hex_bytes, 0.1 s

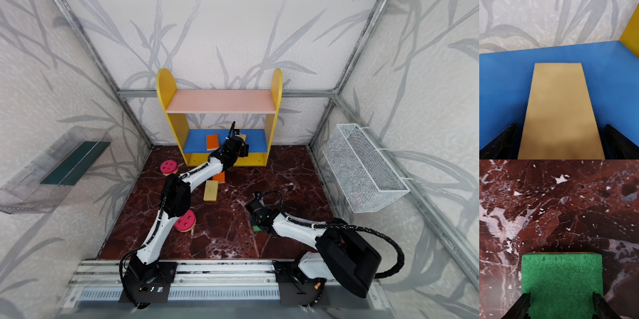R 93 783 287, -5 88 48, 99 -1 12, 54. L -9 641 637, 16 44 88, 99 -2 -17, 87. Camera 799, 0 77 64, 100 0 0

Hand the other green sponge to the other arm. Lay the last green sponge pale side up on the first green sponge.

8008008008008008009B680080080080080080014A
